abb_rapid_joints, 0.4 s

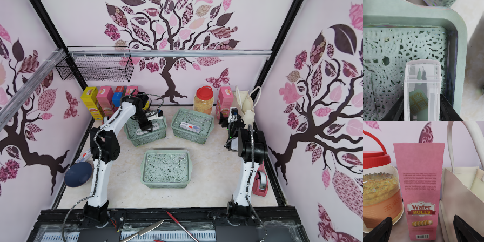R joints -9 127 57 69 -12 -1, 556 -363 130, 100 3 0, 3 -100 1, 83. L joints -18 137 130 -75 13 52, 465 126 112, 9 -24 -97, -93 -36 0, 42. Camera -128 -59 891, 64 -1 -77, -1 -100 0
T_ROB_R: MoveAbsJ [-9.4,126.9,57.2,69.2,-11.6,-1.0], vmax, fine, tool0;
T_ROB_R: g_MoveTo 82.6;
T_ROB_L: MoveAbsJ [-17.9,136.6,130.1,-74.8,12.8,51.5], vmax, fine, tool0;
T_ROB_L: g_MoveTo 42.3;

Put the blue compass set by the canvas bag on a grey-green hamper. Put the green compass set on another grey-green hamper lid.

T_ROB_R: MoveAbsJ [-8.8,129.2,59.8,69.3,-10.8,-0.3], vmax, fine, tool0;
T_ROB_R: g_MoveTo 83.7;
T_ROB_L: MoveAbsJ [-17.9,136.5,129.9,-74.8,13.0,51.5], vmax, fine, tool0;
T_ROB_L: g_MoveTo 0.0;
